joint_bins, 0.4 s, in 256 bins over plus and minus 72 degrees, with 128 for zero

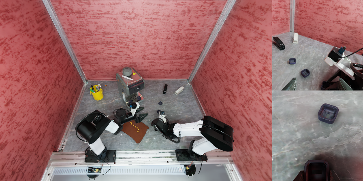R joints 58 87 27 -2 35 48, 233 -119 24, 70 0 -72, 2 -100 1, 30. L joints -36 96 20 74 32 -10, 255 6 165, 37 -93 -3, -91 -37 17, 54. Camera -139 79 870, 64 -2 -77, -2 -100 1

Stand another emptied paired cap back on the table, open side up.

128 129 128 129 128 128 60 128 128 128 128 128 128 145
